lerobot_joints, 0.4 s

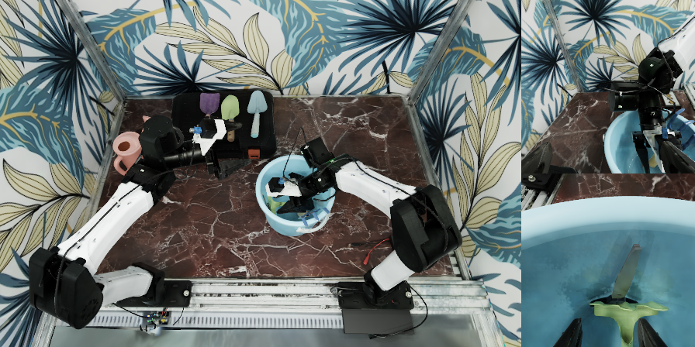R joints 30 91 58 -37 -43 -67, 232 -44 118, -13 71 -69, 98 21 3, 46. L joints -22 69 53 9 52 18, 283 52 341, 28 -96 -9, -95 -26 -19, 92. Camera -141 -10 940, 50 2 -87, 1 -100 -2
{"right_j1.pos": 29.5, "right_j2.pos": 91.1, "right_j3.pos": 57.5, "right_j4.pos": -36.9, "right_j5.pos": -42.6, "right_j6.pos": -66.6, "right_grip.pos": 50, "left_j1.pos": -21.7, "left_j2.pos": 69.0, "left_j3.pos": 53.5, "left_j4.pos": 8.9, "left_j5.pos": 52.5, "left_j6.pos": 17.6, "left_grip.pos": 99}

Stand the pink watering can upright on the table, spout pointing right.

{"right_j1.pos": 30.3, "right_j2.pos": 92.2, "right_j3.pos": 57.5, "right_j4.pos": -35.0, "right_j5.pos": -42.3, "right_j6.pos": -65.5, "right_grip.pos": 56, "left_j1.pos": -21.7, "left_j2.pos": 69.0, "left_j3.pos": 53.5, "left_j4.pos": 8.9, "left_j5.pos": 52.5, "left_j6.pos": 17.6, "left_grip.pos": 100}
